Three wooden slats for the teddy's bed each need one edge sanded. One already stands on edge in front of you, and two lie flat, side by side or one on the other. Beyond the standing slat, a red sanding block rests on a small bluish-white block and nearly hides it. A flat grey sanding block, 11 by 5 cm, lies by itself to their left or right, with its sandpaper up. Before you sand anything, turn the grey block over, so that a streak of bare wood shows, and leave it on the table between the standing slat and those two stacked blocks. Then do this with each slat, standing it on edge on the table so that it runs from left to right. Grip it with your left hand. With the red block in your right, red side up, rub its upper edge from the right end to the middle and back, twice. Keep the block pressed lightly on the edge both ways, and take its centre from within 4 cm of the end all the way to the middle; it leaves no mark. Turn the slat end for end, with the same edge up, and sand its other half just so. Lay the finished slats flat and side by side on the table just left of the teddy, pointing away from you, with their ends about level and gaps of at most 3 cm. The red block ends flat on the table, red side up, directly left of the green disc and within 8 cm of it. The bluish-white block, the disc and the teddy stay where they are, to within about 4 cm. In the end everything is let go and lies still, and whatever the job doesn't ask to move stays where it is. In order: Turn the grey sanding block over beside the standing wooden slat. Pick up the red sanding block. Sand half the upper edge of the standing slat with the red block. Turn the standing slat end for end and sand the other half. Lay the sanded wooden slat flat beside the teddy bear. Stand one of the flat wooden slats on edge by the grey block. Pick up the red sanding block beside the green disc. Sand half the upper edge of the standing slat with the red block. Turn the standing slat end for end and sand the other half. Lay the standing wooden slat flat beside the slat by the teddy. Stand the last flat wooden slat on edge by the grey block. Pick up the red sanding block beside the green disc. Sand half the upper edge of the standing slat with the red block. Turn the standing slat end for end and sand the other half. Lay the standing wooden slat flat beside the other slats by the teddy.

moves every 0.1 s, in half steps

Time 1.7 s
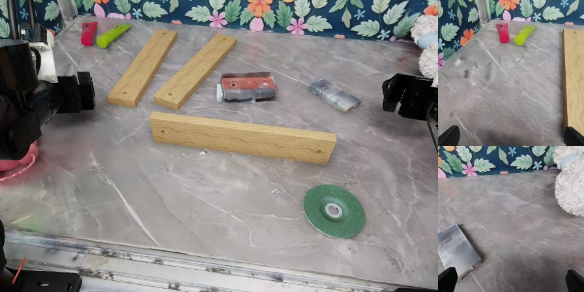C547 R592585370508536593599506489093 L423588377487530594599504512092

R491514495488496502500
R482530490474494502500
R469520496464484499500
R457498508461474497500
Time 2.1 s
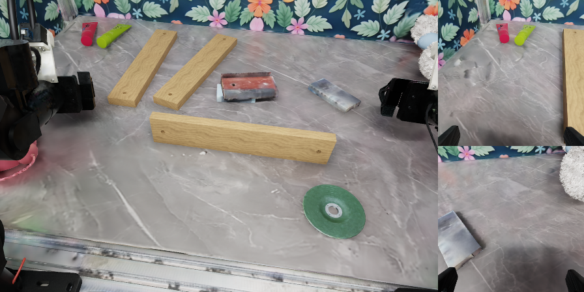C547 R591588370506546589599505491093 L423588377487530594599504512092

R450488515454460492500
R447498510444452488500
R447518499431446484500
R448534489425442482500
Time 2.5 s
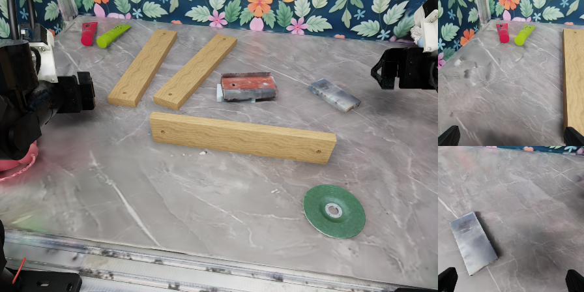C547 R585580377493562578600499510093 L423588377487530594599504512092

R447546483419440481500
R446544477419438481500
R447530493428438480500
R446520506439438480500
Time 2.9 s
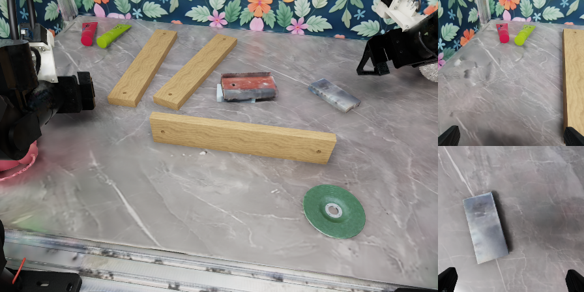C547 R580581383484584552593495537093 L423588377487530594599504512092

R449532509451446483500
R452546507460454488500
R462558487467468493500
R471556480473480496500
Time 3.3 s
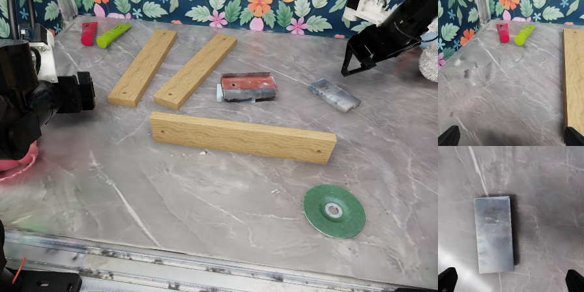C547 R574585388481591536584496554093 L423588377487530594599504512092

R480536477482488499500
R486518486488492500500
R490510489492494501500
R491508491492494501500
